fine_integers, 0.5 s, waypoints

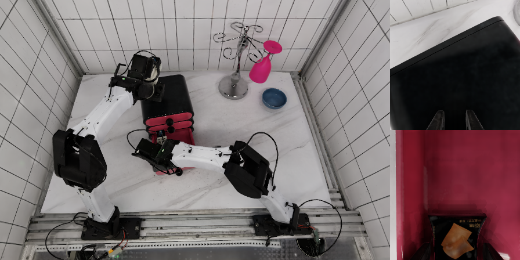R 244 121 36, 36 11 -93, 20 -98 -3, 52. L 469 148 201, 60 -20 -78, -31 -95 0, 23. Camera -109 22 884, 50 -2 -86, -3 -100 1
24414,12129,3608,-30004,-2912,-5840,5201,46914,14806,20056,28294,-4496,10018,2275

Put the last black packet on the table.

24906,11397,3067,-30497,-2708,-6046,5326,46382,14914,17708,28668,-4664,8991,2168
